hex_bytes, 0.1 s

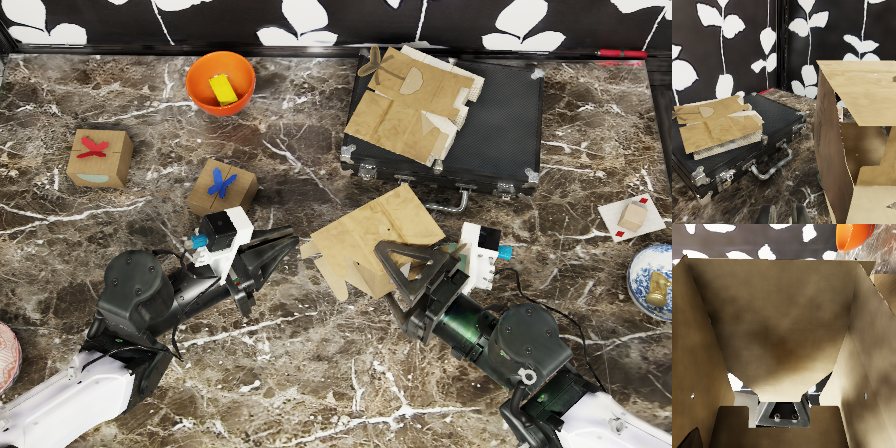R 44 729 267, -76 3 64, 2 100 -3, 83. L -74 737 304, 85 5 52, 52 -3 -85, 10. Camera 939, -2 92 40, 100 2 0

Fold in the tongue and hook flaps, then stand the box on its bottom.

80080080080080080021F7FB886827800800800E38
